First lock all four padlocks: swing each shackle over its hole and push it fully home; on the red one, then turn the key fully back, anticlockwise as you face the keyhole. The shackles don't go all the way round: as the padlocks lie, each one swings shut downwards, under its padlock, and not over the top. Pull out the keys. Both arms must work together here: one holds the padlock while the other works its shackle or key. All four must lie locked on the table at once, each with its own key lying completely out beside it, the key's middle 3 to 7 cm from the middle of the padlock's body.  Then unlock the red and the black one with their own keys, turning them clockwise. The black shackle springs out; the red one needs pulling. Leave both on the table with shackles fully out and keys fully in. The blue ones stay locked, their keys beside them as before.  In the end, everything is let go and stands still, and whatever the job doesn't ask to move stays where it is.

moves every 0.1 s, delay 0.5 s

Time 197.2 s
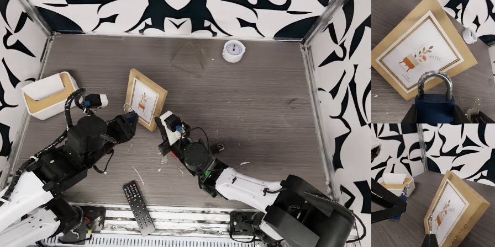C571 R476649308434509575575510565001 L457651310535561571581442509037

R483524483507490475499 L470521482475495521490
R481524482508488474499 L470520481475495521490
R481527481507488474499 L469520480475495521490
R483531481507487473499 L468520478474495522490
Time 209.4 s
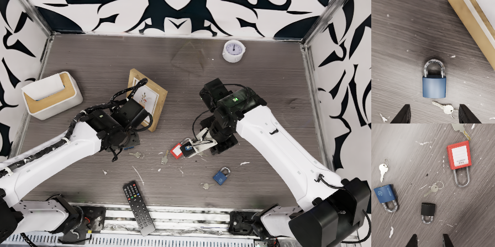C571 R517662292485599491449500586027 L447677300488597519596507528053

R500500500500500500517 L522507484514515503493
L522508485516515503500
L521507490518514502500
L521507492519513501500
L522506492519512500500
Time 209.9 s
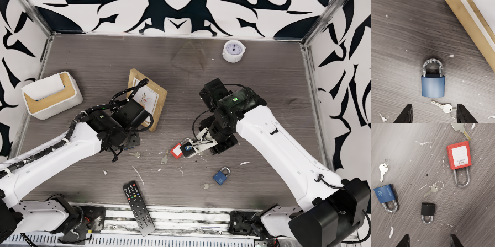C571 R517662292485599491449500586059 L449677298489597523597506523042

L523505493520512498500
L524505493520511497500
L524505493520510496500
L525503493520509494500
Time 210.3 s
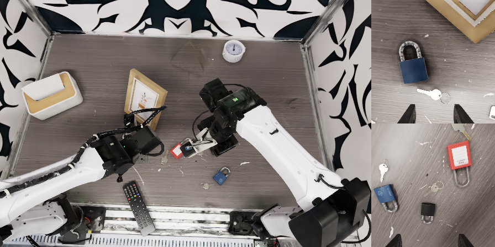C571 R517662292485599491449500586059 L457679290493593537600506503042

L526503493520508493500
L517501499515504494500
L517500500514503493500
L515502500513502494500
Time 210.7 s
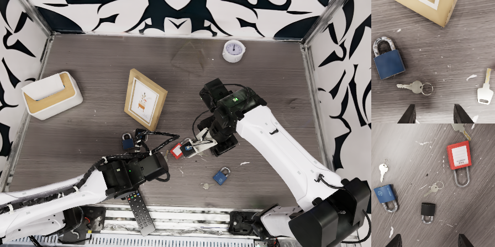C571 R517662292485599491449500586059 L464682284501586552599506487042

L514505496512503495500
L509505498509501496500
L507505500508500496500
L506505500508499496500
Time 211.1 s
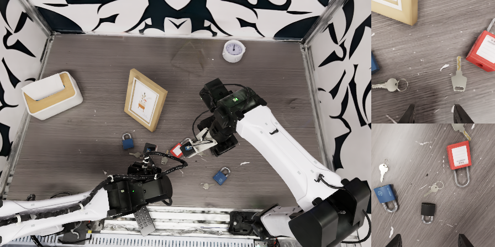C571 R517662292485599491449500586059 L471682280512578562597503477042

L506506499508500497500
L505507499507500497500
L505506499507499497500
L505505499507499497500
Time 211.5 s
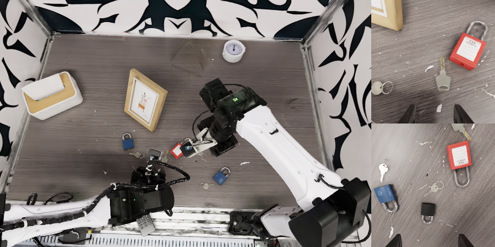C571 R517662292485599491449500586059 L475683278519572566596501472042

L504505499506499497500
L500505502505498498500
L498505503504498498500
L497505503503497499500
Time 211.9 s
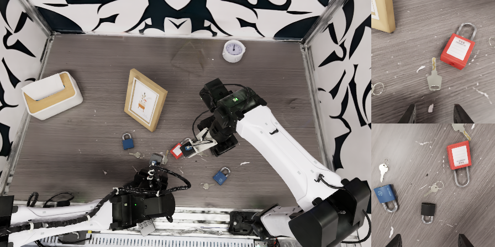C571 R517662292485599491449500586059 L478683276523568569595500469042

L496506503503498500500
L496505503503498500500
L496506503503498500500
L496505502
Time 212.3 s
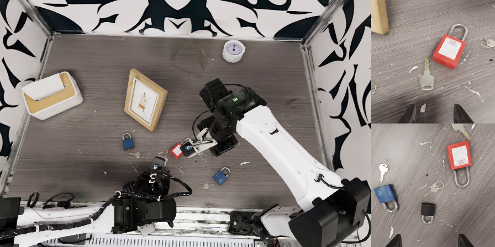C571 R517662292485599491449500586059 L479683275525566571595499468042

L498502501
hold
hold
hold
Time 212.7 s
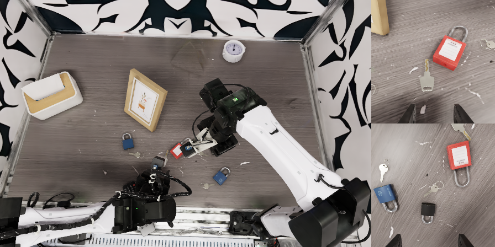C571 R517662292485599491449500586059 L479684276524565572595499469042

hold
hold
L500505508499499501500
L501509516
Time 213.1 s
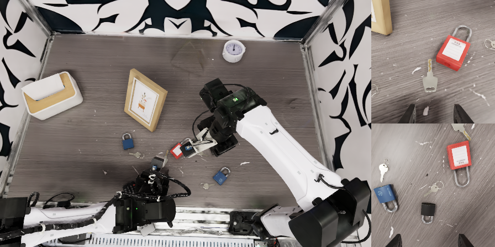C571 R517662292485599491449500586059 L479684276524564573595499469042

L501508516
L502509516499500500500
L505508512
L506509511498502500500
L505510509
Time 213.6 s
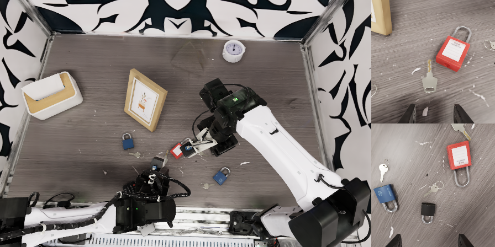C571 R517662292485599491449500586059 L478686278522564574596499471042

L506510506498502499500
L506510505498502499500
L505511503498502499500
L504511502498502499500
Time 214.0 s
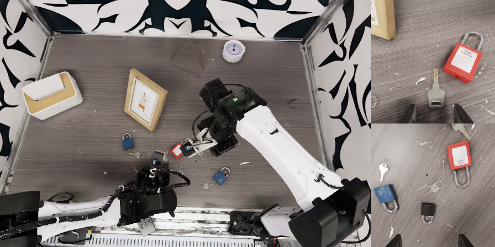C571 R517662292485599491449500586059 L478688282521563575596500473042

L503511501497503499500
L503508501497503500500
L502507500497503501500
L501508499496503501500
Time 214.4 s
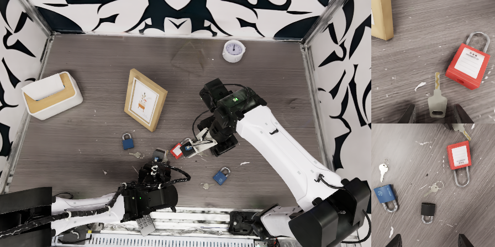C571 R517662292485599491449500586059 L479691284521563575597500474042

L501508499496502501500
L500508499496502502500
L500508499496502502500
L500508498496502502500
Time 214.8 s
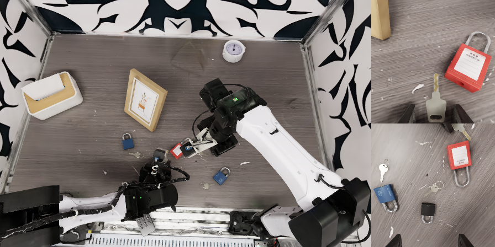C571 R517662292485599491449500586059 L479691284522561576596498473042

L500507498496502502500
L499507497496502502500
L499507497496502502500
L499507497497501502500
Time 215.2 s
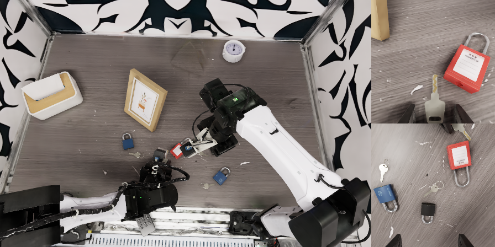C571 R517662292485599491449500586059 L480691285522561576596498473042

L498507497497501502500
L498507497497501502500
L498506496497501502500
L498506496497501502500
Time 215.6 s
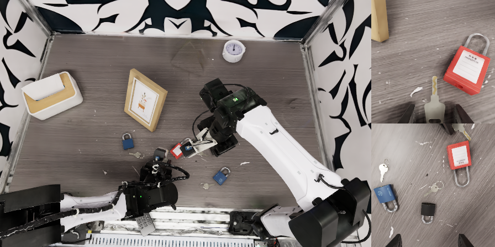C571 R517662292485599491449500586059 L480691285523561576596498473042

L498506496497501502470
L498506496497501502470
L500506495497502501484
L500506495497502500492
L501506495497502500492
L501506494497502500492
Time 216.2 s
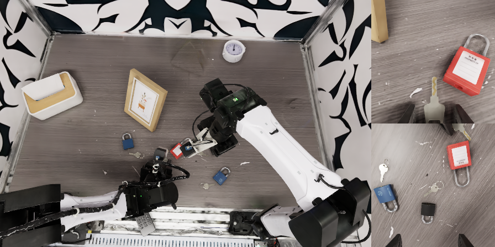C571 R517662292485599491449500586059 L479691286521561576596499473024

L501506494497502500490
L501506494497502500490
L501506495497502500490
L501506495497502500490
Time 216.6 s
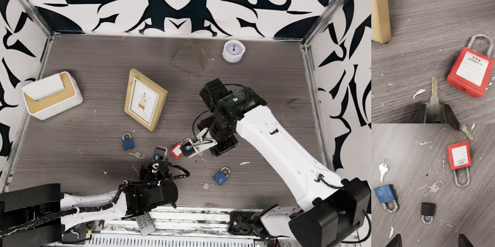C571 R517662292485599491449500586059 L479691286521561576596500473020

L501506494497502500490
L501506494497502500490
L501506494497502500490
L501506495497502500490
L501506495497502500490
L501506494497502500490
L501506494497502500490
L501506494497502501490
L501506495497502500490
L501492495497502500490
L501478496497502500490
L501467496496502499490
L500457499497500496490
L501453505498497489490
L501453509498494484490
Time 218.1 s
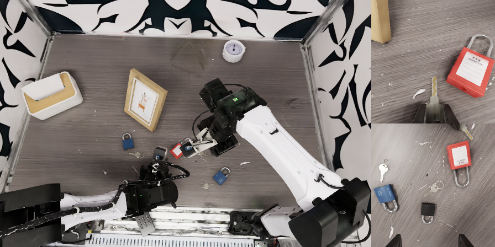C571 R517662292485598491449500586059 L479691286521562576596500473020

L500458509496493479490
L501461509494492476490
L502463509493492473490
L501465508493493472490
